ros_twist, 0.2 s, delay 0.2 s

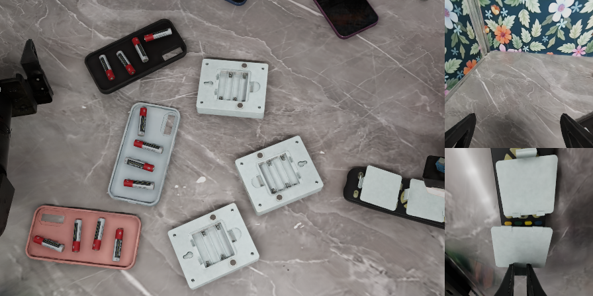R 168 -310 58, -1 0 -100, 94 -34 -1, 13. L 380 343 106, 96 17 -24, 17 -98 -2, 95. Camera 11 13 723, 35 3 -94, 1 -100 -3

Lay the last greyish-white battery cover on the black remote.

right_twist: {linear: {x: -0.001, y: -0.007, z: -0.031}, angular: {x: -0.03, y: 0.03, z: 0.02}}
right_gripper: {position: 0.006}
left_twist: {linear: {x: 0.000, y: 0.000, z: 0.000}, angular: {x: 0.00, y: 0.00, z: 0.00}}
left_gripper: {position: 0.095}
